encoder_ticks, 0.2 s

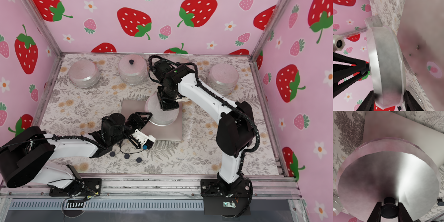R joints 39 106 96 -66 -4 112, 310 -48 152, 14 20 -97, -95 -26 -19, 23. L joints -48 82 24 39 -2 105, 267 21 122, 66 -68 -33, -4 41 -91, 41. Camera -144 -49 891, 50 -1 -87, 0 -100 2
2491,3254,3139,1294,2007,3325,23,1502,2983,2319,2487,2025,3244,41

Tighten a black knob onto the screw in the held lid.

2490,3257,3157,1273,2015,3390,16,1505,2985,2317,2492,2033,3245,30
